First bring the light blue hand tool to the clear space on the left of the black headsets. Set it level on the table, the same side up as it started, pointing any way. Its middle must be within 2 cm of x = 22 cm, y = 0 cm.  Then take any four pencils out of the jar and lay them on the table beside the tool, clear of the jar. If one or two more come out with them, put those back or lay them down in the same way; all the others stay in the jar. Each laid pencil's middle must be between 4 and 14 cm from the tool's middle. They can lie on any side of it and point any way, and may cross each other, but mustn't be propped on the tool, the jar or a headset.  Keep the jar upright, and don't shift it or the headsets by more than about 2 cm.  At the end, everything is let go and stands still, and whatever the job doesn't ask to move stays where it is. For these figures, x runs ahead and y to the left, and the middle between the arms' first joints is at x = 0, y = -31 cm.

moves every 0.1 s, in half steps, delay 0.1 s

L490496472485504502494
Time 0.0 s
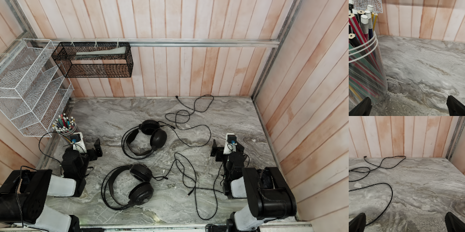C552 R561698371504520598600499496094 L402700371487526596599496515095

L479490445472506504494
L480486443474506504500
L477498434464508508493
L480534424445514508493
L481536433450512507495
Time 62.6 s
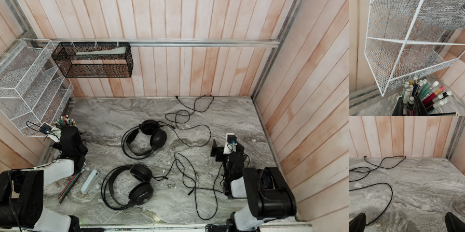C552 R561698371504520598600499496094 L373679373424514563556467576015

L503536499485502500500
L501534496485502500500
L501534496485502500500
L502532494485502500500
L502532494485502500500
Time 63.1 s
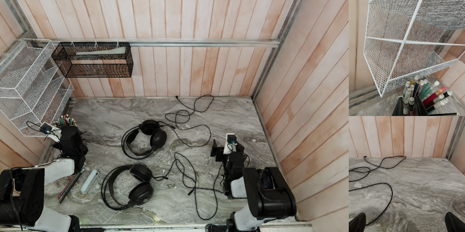C552 R561698371504520598600499496094 L373679373424513563556466575015

L502532494485502500500
L502532494485502500500
L502532494485502500500
L502532494485502500500
L502530494485502500500
L502530494485502500500
L502530494485502500500
L502530494487502500500
L502530494487502500500
L502530494487502500500
L502532494485502500500
L501522496485502500500
L501514498485502500500
L500504500485502500500
L500496500487502500500
L504494495490502499500
L507494492492502500500
L510494488496502501509
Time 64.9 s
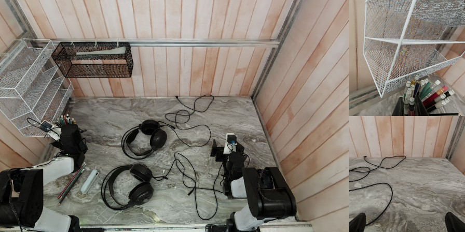C552 R561698371504520598600499496094 L373679374424516562556470577015

L515492486498500499509
L517492484500500500507
L521490481
L522490484
L517490486
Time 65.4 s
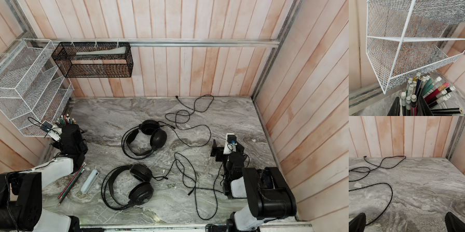C552 R561698371504520598600499496094 L374679372423518562556472578023

L512490489
L509490490
L507488490
L507488492
L507490492
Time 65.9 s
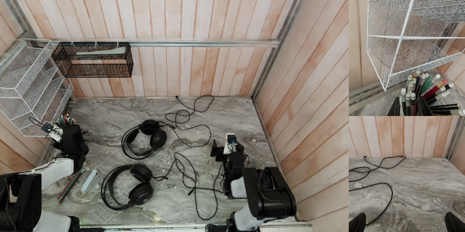C552 R561698371504520598600499496094 L375679372424519562556473578023

L506488494
L503486497
L499466504515498500500
L498462506517498499500
L498462506517498499500
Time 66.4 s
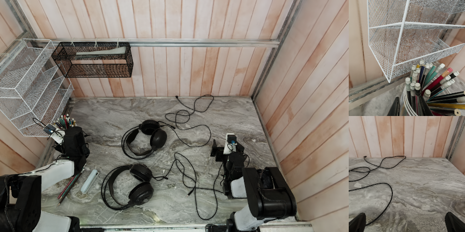C552 R561698371504520598600499496094 L376683370424522562557477579023

L498466506515498500500
L498474506513498500500
L498482506508498500500
L497488503
L497494501
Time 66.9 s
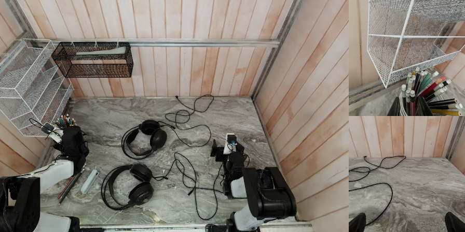C552 R561698371504520598600499496094 L376679371424518563557472577023

hold
hold
hold
hold
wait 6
L505510504498500499490
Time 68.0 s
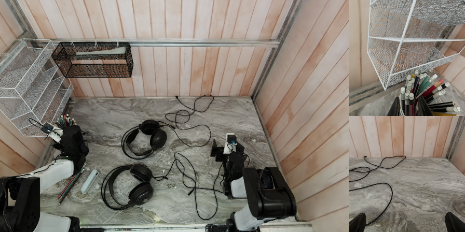C552 R561698371504520598600499496094 L376678371424517562557471577023

L508514507498500499490
L511520512498500499493
L510526514
L505522512
L499512510
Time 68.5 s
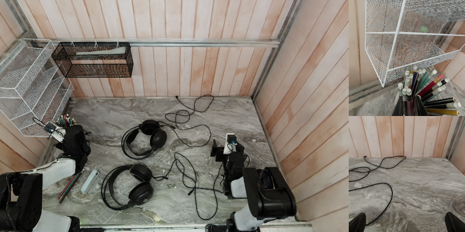C552 R561698371504520598600499496094 L377680372424518562557472578015

L497514510
L495514509
L495516509
L493518508
L491520510
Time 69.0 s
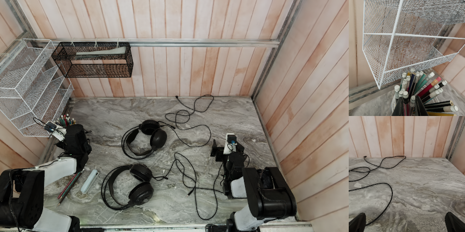C552 R561698371504520598600499496094 L377679373423516562556470577015

L491520510494504500500
L493522510494504500500
L495522509494506500500
L496522507492506500500
L498524508492506500500
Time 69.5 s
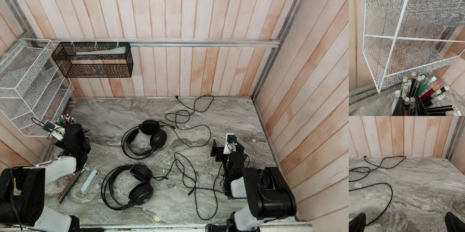C552 R561698371504520598600499496094 L375679374423515562555469577015

L500524506492506500500
L500524506492506500500
L501524504490506499500
L501524504490506499500
L501524504490504499500
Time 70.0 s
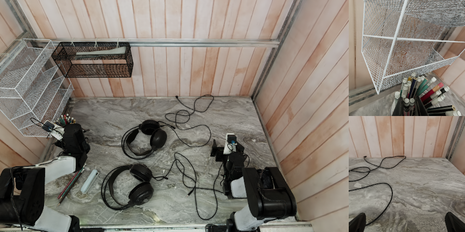C552 R561698371504520598600499496094 L375679375423515562556468577015

L501522503489504501500
L502522501489502501500
L503522499489502501500
L501520496491502501500
L501520496491502501500
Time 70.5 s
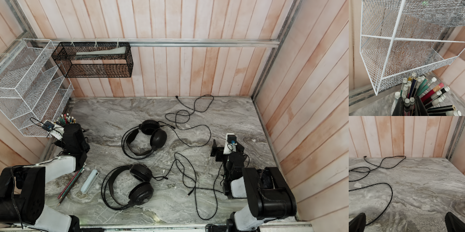C552 R561698371504520598600499496094 L375679375424515563556468576015

L501520496492502500500
L502518494492500500500
L502518494492500500500
L502518494492500500500
L502518494494500500500
L502516494494500500500
L501516496494500500500
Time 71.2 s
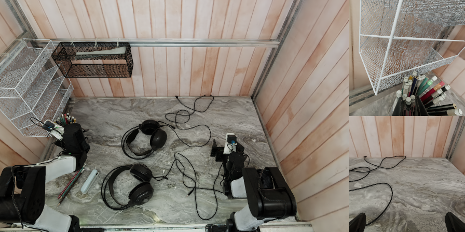C552 R561698371504520598600499496094 L375679375424515563557469576014

L501516496494500500500
L501516496494500500500
L501516496494500500500
L501516496492500500500
L501516496492500500500
L501516496494500500500
L501514496
L501514496
L501514496494500500500
L501504498494500500500
L500494500494500500500
L503488499
L506482495
L522478484496502501504
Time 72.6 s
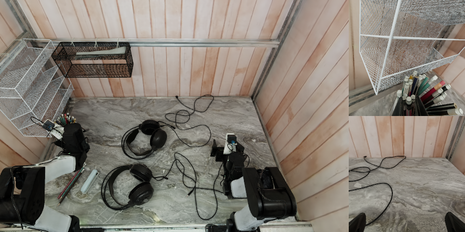C552 R561698371504520598600499496094 L375680375424517563557470577014

L536478471495502503500
L548456467507500504506
L552436468517498505500
L546440481521496507500
L533440489526492504500
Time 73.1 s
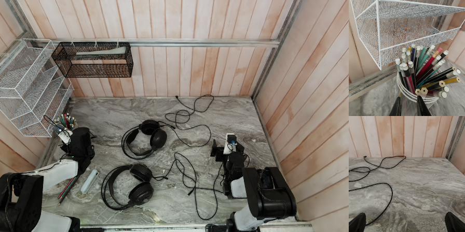C552 R561698371504520598600499496094 L384687370429527565563486576020

L524438497529490503500
L511434499531488501500
L507438504532488499500
L506442506532488499500
L510444509532488499500
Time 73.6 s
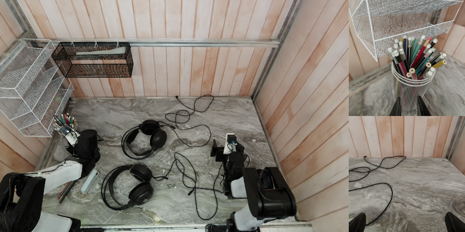C552 R561698371504520598600499496094 L389688369429527565566491575020

L512442510534488500500
L509438511536488499500
L508434513537488497500
L507430513539488495500
L505426512539488495500
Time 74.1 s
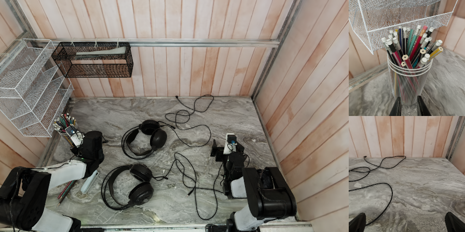C552 R561698371504520598600499496094 L392691369429528565566496575020

L500422513542488494500
L498422512542488494500
L498422512542488494500
L498422512540488494500
L498426512538490493500
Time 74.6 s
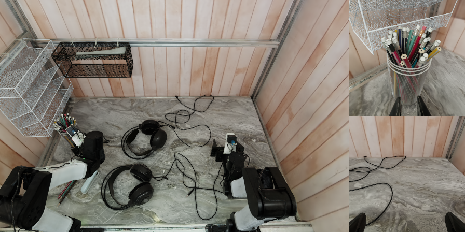C552 R561698371504520598600499496094 L392691370428526564566495575020

L499436510533492494500
L500450506527496494500
L501466504520498496500
L501480504511500497500
L501492504
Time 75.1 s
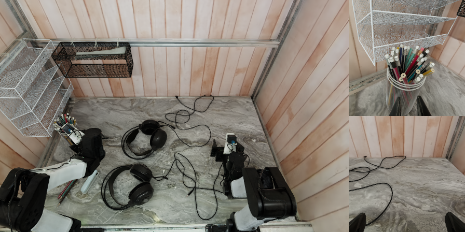C552 R561698371504520598600499496094 L392683371426518564562483576020

hold
hold
L501504503
L501504503
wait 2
L501504503
L502504501
L502504501
L502504501
L494506498505500504500
L487506494513500506500
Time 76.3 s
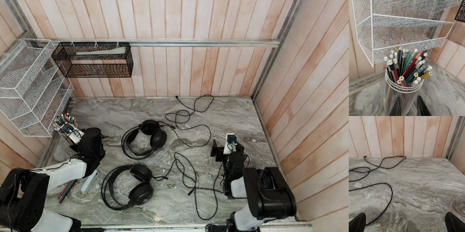C552 R561698371504520598600499496094 L392681371426517565562480576020

L486510491516500509500
L485518489513500510500
L482510497510498507500
L480502502507498504500
L479502508
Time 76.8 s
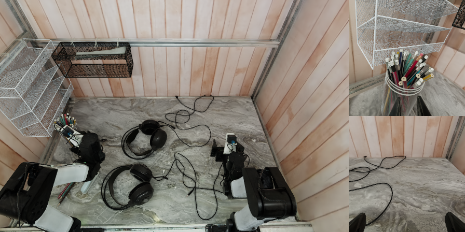C552 R561698371504520598600499496094 L391682371426509566563476574020

L477508512
L479514514
L481510515
L488508513
L488508513
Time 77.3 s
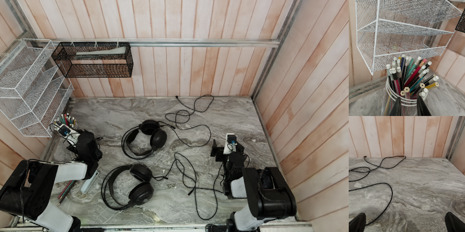C552 R561698371504520598600499496094 L387682373425507566563476574020

L487510515
L488510511
L488510511
L488508511
L489508509
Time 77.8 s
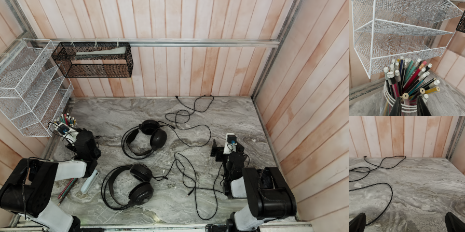C552 R561698371504520598600499496094 L386682375425508566563476574020

L492508506
L495510503
L495510503
L496508501
L497504501
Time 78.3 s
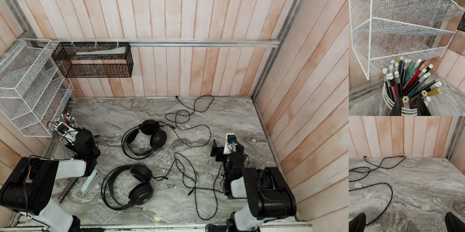C552 R561698371504520598600499496094 L385683375426508566563476574020

hold
hold
hold
L497500497500500500495
L495498494500500500495
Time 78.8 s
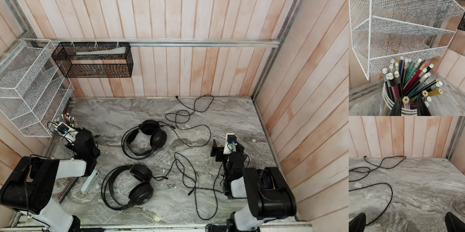C552 R561698371504520598600499496094 L384683376426508566563476574019

L497500495500500500488
L499500496500500500491
L499500496
L499500496
L499500496
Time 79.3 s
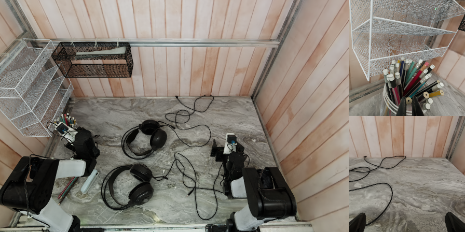C552 R561698371504520598600499496094 L384683376425507566563476574007

L499500496
L500496492
L502492488496500501500
L501480484
L502470480
L503462476493500502500
L504460474491500501500
L506454473489500501500
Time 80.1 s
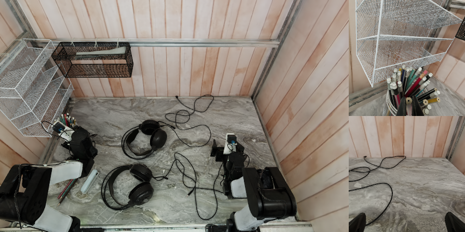C552 R561698371504520598600499496094 L383676373425506566563475573007

L507448471489500501500
L507440471489498501500
L509434471491498501500
L507432471491498501500
L508434469491498501500
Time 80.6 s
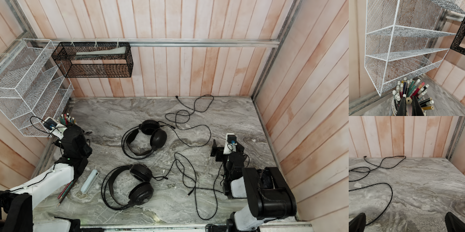C552 R561698371504520598600499496094 L384664368426507567564476573007

L508432469491498501500
L508430467491496501500
L506432466491496501500
L506436466493496502500
L506436468496496501500
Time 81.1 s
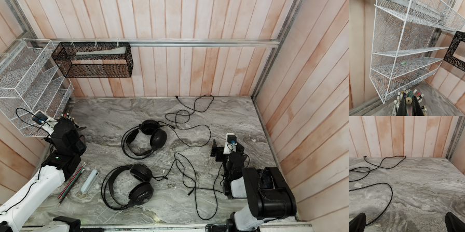C552 R561698371504520598600499496094 L385648363426506567564476573007

L506434468498498499500
L505454478
L501476484
L501496490494496500500
L502500494494498500500
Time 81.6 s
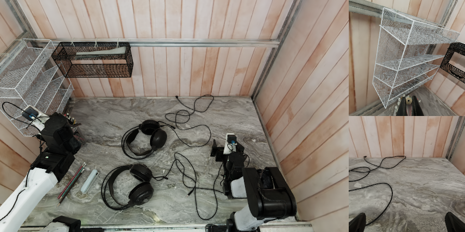C552 R561698371504520598600499496094 L386639359426506567564475573007

L502496494
L504492495
L503492497
L501494496
hold
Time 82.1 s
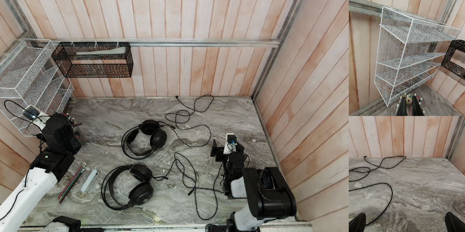C552 R561698371504520598600499496094 L386639359426507567564477574007

hold
hold
hold
hold
L504504493486506498500
L508512488471514497500
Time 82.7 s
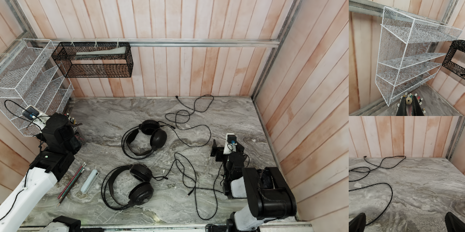C552 R561698371504520598600499496094 L386639358425508566563477574007

L512520483459520496500
L516534482449524497500
L518552483442526497500
L517564484438526497500
L518570483436528497500
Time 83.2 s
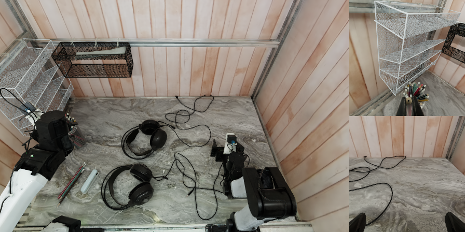C552 R561698371504520598600499496094 L388638355433523570570491570007

L516570482437526495500
L514574483437526495500
L515578484434526496500
L514584481434526496500
L516586482436528497500
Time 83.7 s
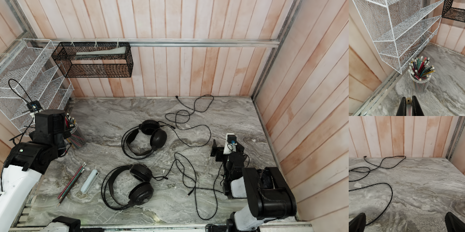C552 R561698371504520598600499496094 L390646352443548567580510560007

L514592481437528495500
L515596484439528496500
L515598486439528496500
L514598488441528494500
L512598487441526494500
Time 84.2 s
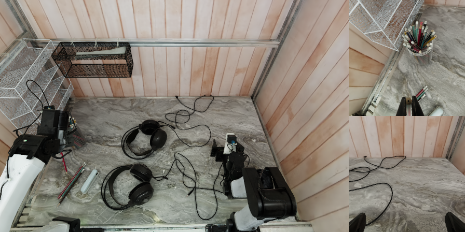C552 R561698371504520598600499496094 L393661349454571553587527541007

L513598485443526495500
L514598483443526495500
L514600481444526493500
L511602478441526494500
L512604476439526494500
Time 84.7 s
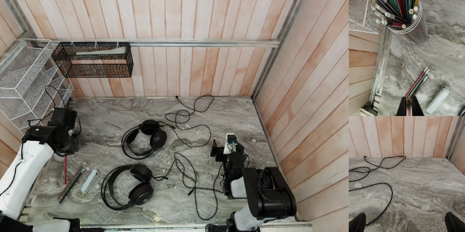C552 R561698371504520598600499496094 L395675349462586535592534518007

L510606474437526493500
L509606471437524493500
L510602469439524494500
L508598467439524494500
L509596465440524492500
